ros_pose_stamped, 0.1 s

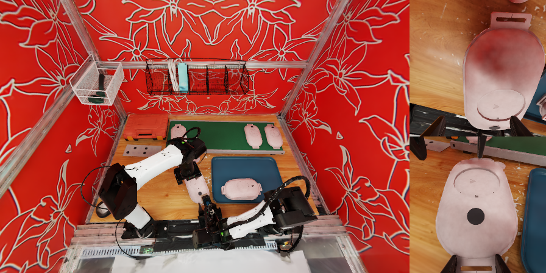R 92 41 58, 84 31 -45, 35 -94 1, 37. L 184 109 117, -5 -5 -100, 38 -92 2, 65. Camera -150 61 856, 63 -4 -78, -3 -100 2
right_pose: {position: {x: 0.0917, y: 0.0406, z: 0.0582}, orientation: {x: -0.836, y: -0.154, z: -0.518, w: 0.092}}
right_gripper: {position: 0.0370}
left_pose: {position: {x: 0.1844, y: 0.1092, z: 0.1165}, orientation: {x: 0.980, y: 0.195, z: -0.030, w: 0.019}}
left_gripper: {position: 0.0650}

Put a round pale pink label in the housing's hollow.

right_pose: {position: {x: 0.0916, y: 0.0406, z: 0.0583}, orientation: {x: -0.836, y: -0.154, z: -0.518, w: 0.092}}
right_gripper: {position: 0.0239}
left_pose: {position: {x: 0.2294, y: 0.1219, z: 0.1116}, orientation: {x: 0.985, y: 0.174, z: -0.017, w: 0.010}}
left_gripper: {position: 0.0647}
